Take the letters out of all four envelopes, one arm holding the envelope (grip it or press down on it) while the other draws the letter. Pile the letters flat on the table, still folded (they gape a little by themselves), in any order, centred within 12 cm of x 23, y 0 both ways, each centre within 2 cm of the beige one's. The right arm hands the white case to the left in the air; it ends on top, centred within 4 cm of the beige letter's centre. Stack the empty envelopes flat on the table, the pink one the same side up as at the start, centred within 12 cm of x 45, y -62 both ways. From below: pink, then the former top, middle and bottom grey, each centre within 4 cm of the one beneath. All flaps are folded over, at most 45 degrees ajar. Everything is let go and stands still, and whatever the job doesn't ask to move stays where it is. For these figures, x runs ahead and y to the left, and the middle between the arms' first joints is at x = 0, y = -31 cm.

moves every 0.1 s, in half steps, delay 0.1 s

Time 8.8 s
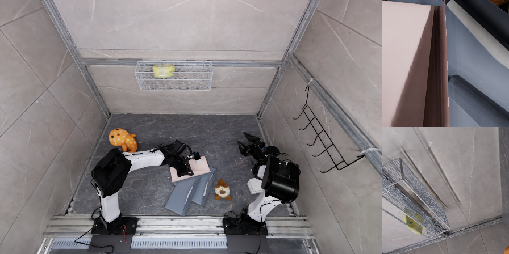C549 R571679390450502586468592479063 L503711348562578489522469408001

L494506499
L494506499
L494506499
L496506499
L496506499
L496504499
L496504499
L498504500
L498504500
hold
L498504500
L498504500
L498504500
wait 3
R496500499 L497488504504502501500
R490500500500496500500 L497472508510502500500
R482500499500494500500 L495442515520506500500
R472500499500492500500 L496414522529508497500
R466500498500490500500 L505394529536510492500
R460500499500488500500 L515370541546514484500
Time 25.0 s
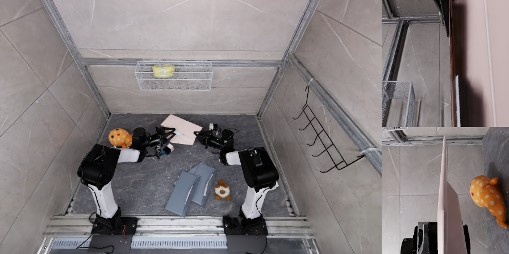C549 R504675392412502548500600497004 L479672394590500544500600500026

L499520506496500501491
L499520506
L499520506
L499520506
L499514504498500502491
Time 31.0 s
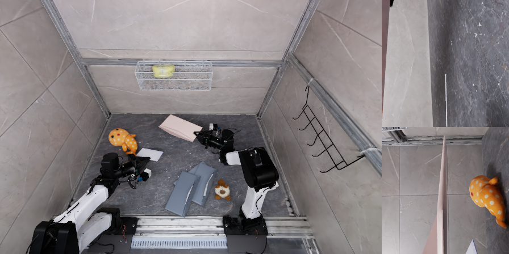C549 R504675392412502548500600496004 L446685356570535562495589455001

L450584473456468508499
L459582478462474507499
L472570485473482505499
L483554495483488503499
L489540502492492501499
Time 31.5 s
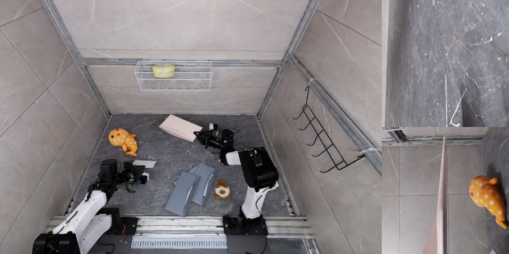C549 R504675392412502548500600496004 L439697352560550563498579439001

L493536505496494501499
L494524509500494500499
L494514511504494501499
L495506513504494501499
L495506513504496501499
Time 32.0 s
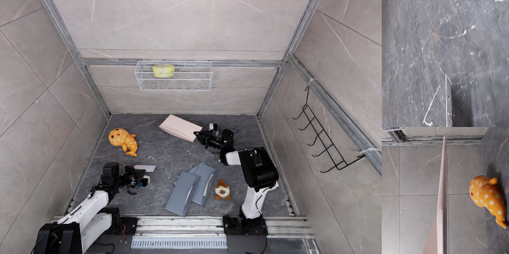C549 R504675392412502548500600496004 L438705350558553561499576435001

L495510513
L496514509
L496508509
L498500510
L498494512506498499499
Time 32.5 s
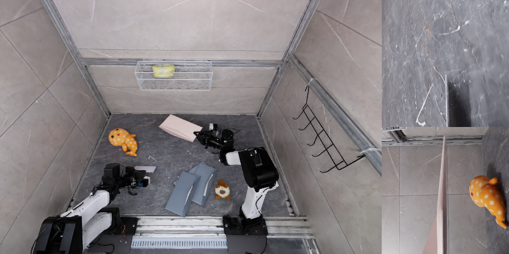C549 R504675392412502548500600496004 L438707351558554561499576434001

L498496510
L499498506
L499498506
L499498504
hold
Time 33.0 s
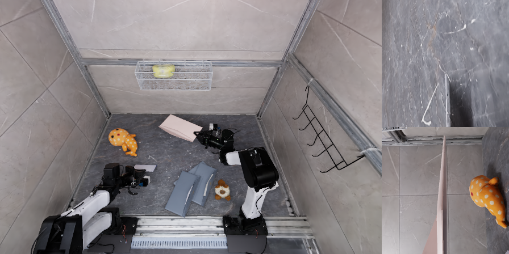C549 R504675392412502548500600496004 L438707352558552563500577436001

hold
hold
L500502500498498500515
L500502500498498500515
L498502500500498502512
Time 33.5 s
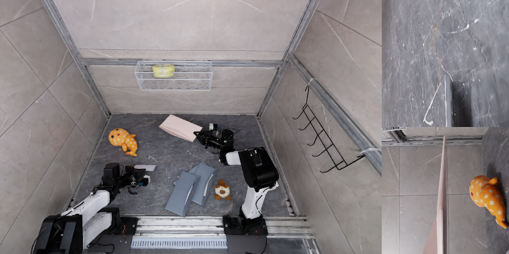C549 R504675392412502548500600496004 L438707352558552563501577436009

hold
hold
hold
L502508502492502501500
L501516504484502499500
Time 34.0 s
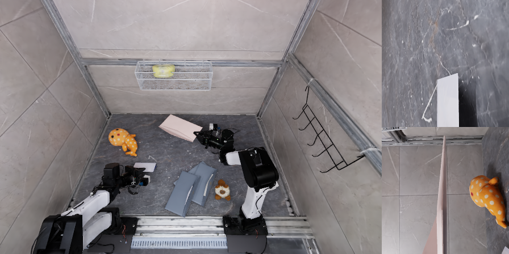C549 R504675393412502548500600496004 L438707352557553563501577436015

L501530508472502499507
L501532514465502500507
L503524515467502500507
L502518513472502499500
L501510506482502499500
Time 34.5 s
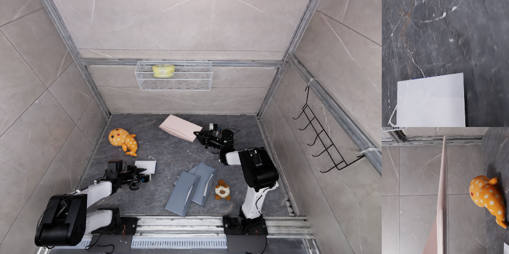C549 R504675393412502548500600496004 L437714353557564552501563422024

L502506500488502500500
L504498489
L504492480
L502470468
L503456452
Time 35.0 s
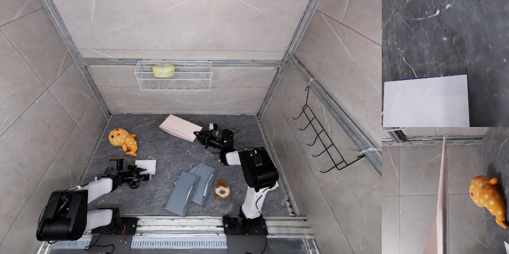C549 R504675393412502548500600496004 L437713353557566550501560420024

L508432457494504499500
L512420466488506500500
L537420497488518500494
L558420519490528498494
L570446529492534499489
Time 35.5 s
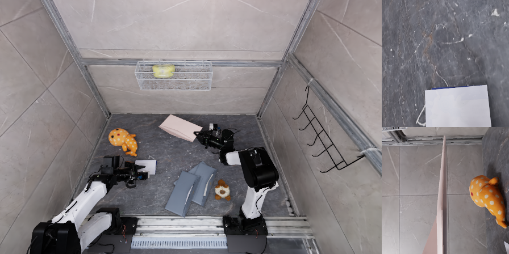C549 R504675393412502548500600496004 L441697351559564549497563422021

L573464534492534499493
L573468534496536497500
L576456540505538497495
L577452545507540495495
L578454543507540495500
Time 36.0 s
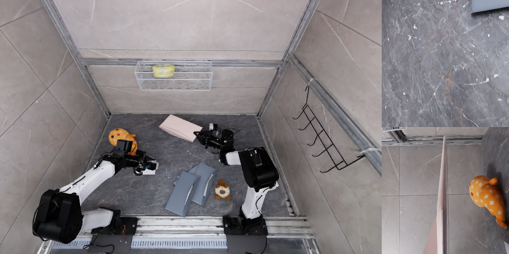C549 R504675393412502548500600496004 L454692360567566534480560422008

L576462542505538495500
L573466546503534494500
L571468548501532494500
L566468551501524494494
L559464554499518496494
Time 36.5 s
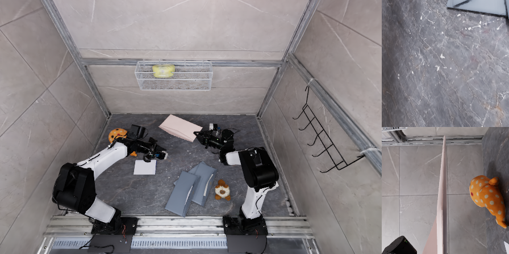C549 R504675393412502548500600496004 L469685374573565523466563430000

L550468548499514496500
L545444545497510495500
L539426540494508497500
L541422544494508497500
L542434546492506497500
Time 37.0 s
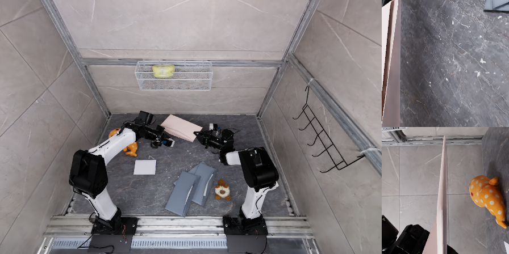C549 R504675393412502548500600496004 L477675385574563523464566434000

L544480549486506499500
L545514551484504501500
L538526537484504501500
L529508528486504499500
L526480525490504498500
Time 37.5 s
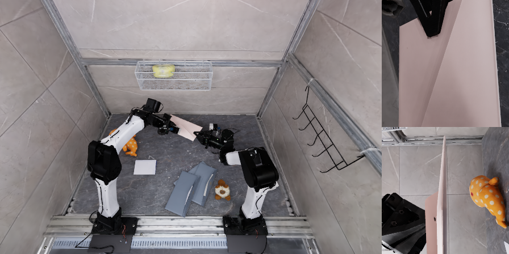C549 R504675393412502548500600496004 L484671399574564520463564433000

L519438516494504499500
L514416501492504499500
L507428483490504500500
L504450476486504501500
L503492474481504503500
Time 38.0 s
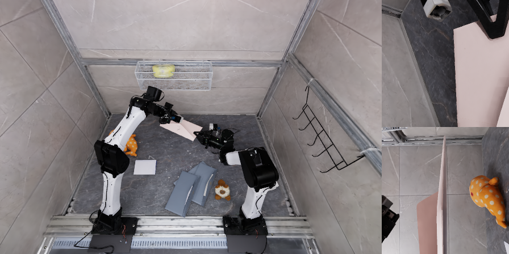C549 R504675393412502548500600496004 L487653404576561524465569437000

L504518478479504504500
L504530478481504503500
L507522485486504501500
L508514487490504500500
L508512489490504498500
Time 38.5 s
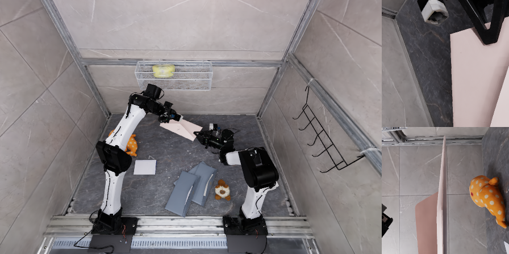C549 R504675393412502548500600496004 L486654402575563521463565433000

L508508491494502499500
L505504495
L505500497
hold
hold
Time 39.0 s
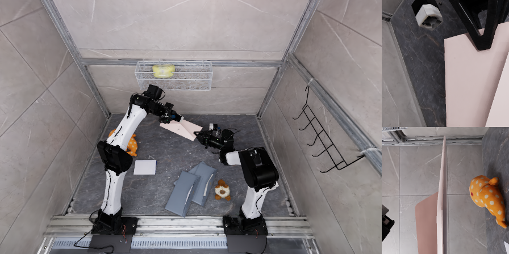C549 R504675393412502548500600496004 L487655401575564518463563432000

hold
hold
R516504501500504498496 L506504491496498501514
R530506502498506498496 L513504484491494502506
R558512505497512495496 L524504468483488505500
R579518504495516493496 L532498459480482507500
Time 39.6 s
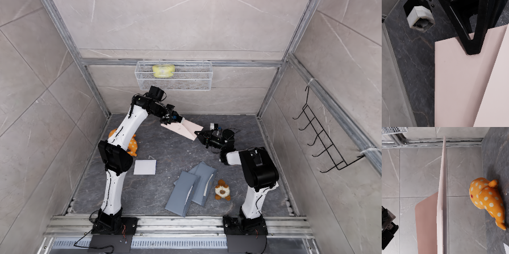C549 R507675394413502550500600496004 L489658399574565515463559428005

R575520500495514493496 L526492460482480509505
R574522495495512493496 L520484459484476509507
R572524493494510491496 L514476458486472510506
R581528493494512491496 L513478454484470511500
R585526493494512491496 L515478452486470512505
